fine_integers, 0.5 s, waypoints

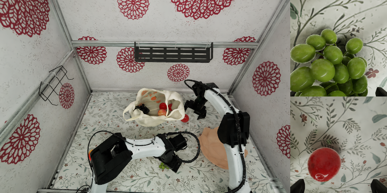R 470 -198 80, 4 15 -99, -42 -89 -15, 88. L 188 -30 27, 7 -18 -98, -59 -80 10, 92. Camera -96 73 818, 70 3 -71, 4 -100 -1
47032,-19829,7989,-29163,6528,-176,8792,18776,-2955,2700,28482,-9135,1882,9226

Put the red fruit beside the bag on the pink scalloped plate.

47666,-16425,3014,-29272,6185,-350,8921,18816,-2831,4259,28435,-9123,1982,9292
